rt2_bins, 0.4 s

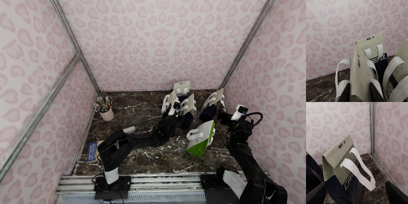R 339 -394 237, 98 -19 -8, -20 -97 -14, 89. L 368 -52 258, 98 -19 -4, -19 -97 -17, 28. Camera -103 70 877, 63 0 -77, -2 -100 -1

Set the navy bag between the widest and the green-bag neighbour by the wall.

0 128 128 128 128 128 128 0 128 128 145 128 128 128 255
